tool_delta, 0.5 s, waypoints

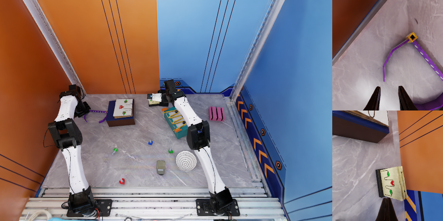R -60 743 736, -57 64 52, 3 -61 79, 0. L -546 809 657, -19 95 23, 73 -1 68, 26. Camera 879, 0 76 65, 100 0 0

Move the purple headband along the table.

R500500501500500500500 L492495506502496499499
